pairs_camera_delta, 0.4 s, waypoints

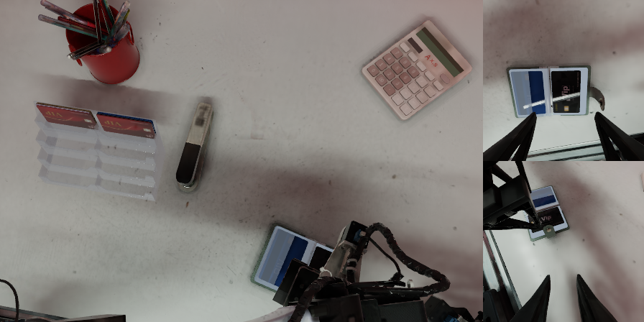R 260 231 712, -47 -27 84, 69 -71 16, 37. L 121 191 732, 9 1 100, 91 40 -8, 79. Camera 817, -1 -24 -97

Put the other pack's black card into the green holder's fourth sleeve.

R: position x=+0 y=+0 z=+0 rotation rx=-0.1 ry=+0.0 rz=+0.1 grip=+1 | L: position x=+4 y=+18 z=+29 rotation rx=+3.9 ry=+4.9 rz=-2.1 grip=-4
